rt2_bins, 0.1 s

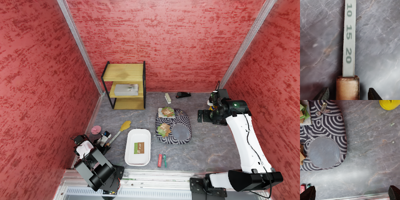R 285 -256 283, 34 1 -94, -1 -100 -1, 87. L 145 367 21, 48 -22 -85, -42 -91 0, 46. Camera -118 13 883, 64 10 -76, 14 -99 -1

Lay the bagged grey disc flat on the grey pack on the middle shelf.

0 128 128 128 128 128 128 0 131 127 140 130 125 127 144
